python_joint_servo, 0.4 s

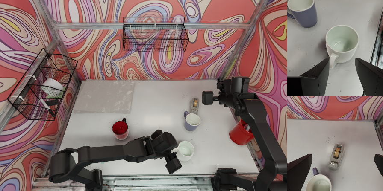R joints 1 70 75 -44 0 -1, 355 -294 291, 78 3 -62, 4 -100 0, 86. L joints -73 81 54 -16 -5 -5, 130 -73 148, 29 -67 -68, -91 -41 1, 35. Camera -133 68 865, 64 0 -76, 0 -100 0
right.servo_j([0.023, 1.218, 1.310, -0.761, -0.007, -0.010])
right.gripper.move(0.086)
left.servo_j([-1.282, 1.416, 0.935, -0.274, -0.091, -0.089])
left.gripper.move(0.035)

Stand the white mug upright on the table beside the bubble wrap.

left.servo_j([-1.375, 1.582, 1.025, -0.204, -0.091, -0.089])
